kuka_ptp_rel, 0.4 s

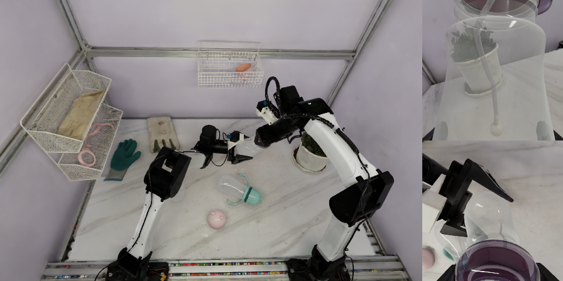R joints 19 103 112 -73 -9 -7, 386 -139 256, 35 28 -89, 49 -87 -8, 67. L joints -29 137 90 45 65 18, 421 -104 152, -8 -100 -2, -96 8 -27, 78. Camera -143 82 870, 65 -3 -76, -2 -100 2

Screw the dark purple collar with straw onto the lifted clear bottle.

R: PTP_REL {A1 0.27, A2 -0.01, A3 0.06, A4 -0.07, A5 0.36, A6 -0.22}
R: GRIP(26.7)
L: PTP_REL {A1 0.01, A2 0.11, A3 0.16, A4 -0.03, A5 0.32, A6 -0.04}
L: GRIP(37.2)
